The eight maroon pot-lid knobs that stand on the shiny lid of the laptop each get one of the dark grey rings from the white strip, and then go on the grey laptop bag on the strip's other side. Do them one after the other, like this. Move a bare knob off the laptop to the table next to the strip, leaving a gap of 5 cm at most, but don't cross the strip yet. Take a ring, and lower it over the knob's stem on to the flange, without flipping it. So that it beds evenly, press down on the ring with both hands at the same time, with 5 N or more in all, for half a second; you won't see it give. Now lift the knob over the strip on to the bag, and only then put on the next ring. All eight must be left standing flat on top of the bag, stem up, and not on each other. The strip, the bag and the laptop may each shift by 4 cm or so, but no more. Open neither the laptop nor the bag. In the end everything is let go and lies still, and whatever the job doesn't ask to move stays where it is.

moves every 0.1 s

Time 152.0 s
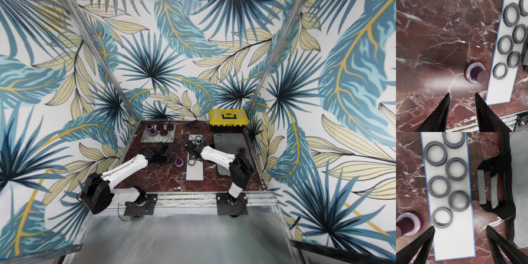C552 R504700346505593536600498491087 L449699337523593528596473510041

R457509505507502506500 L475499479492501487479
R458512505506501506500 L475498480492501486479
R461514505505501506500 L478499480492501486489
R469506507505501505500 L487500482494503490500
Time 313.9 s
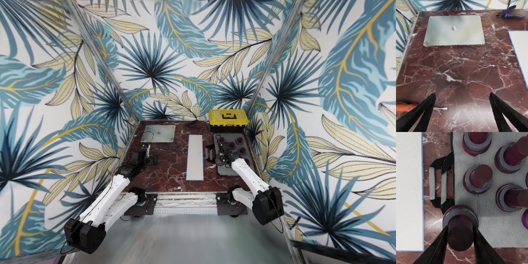C552 R549697341499592540600502499040 L419687341500573568600501499092

R527505495500496499490
R520509497501495499490
R516513500503495500490
R512519499501496500490
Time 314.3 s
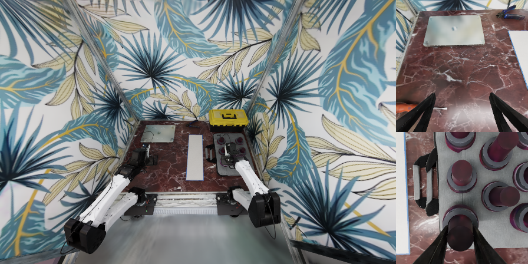C552 R558700340501592539600500497040 L419687341500573568600501499092

R506522500499497500490
R498519500500496500490
R497516500500496501490
R497510499501497501506
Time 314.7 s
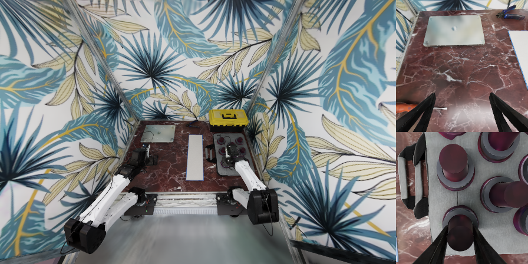C552 R560705340502593537600499497040 L419687341500573568600501499092

R498506499501497501500
R497501499500497501518
R497497499500497501518
R497484497501497501511
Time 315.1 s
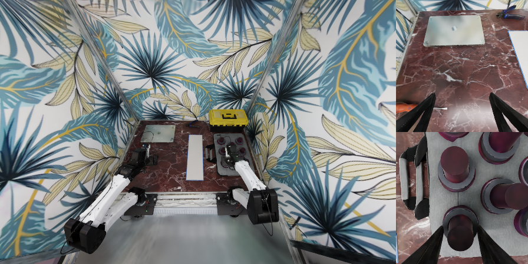C552 R560705340501593537600500498057 L419687341500573568600501499092

R498472496502497501500
R498461494502498501500
R498458491
R498462485497498500500
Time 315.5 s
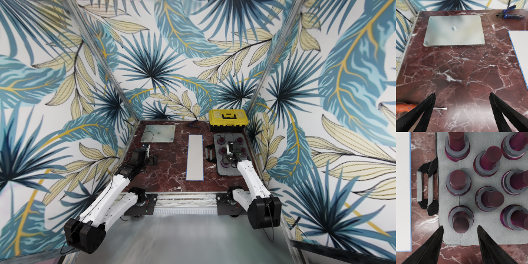C552 R559692341501591542600500498057 L419687341500573568600501499092

R498469482496498500500
R499477481495499500500
R498483480496499500518
R498486482497498500518
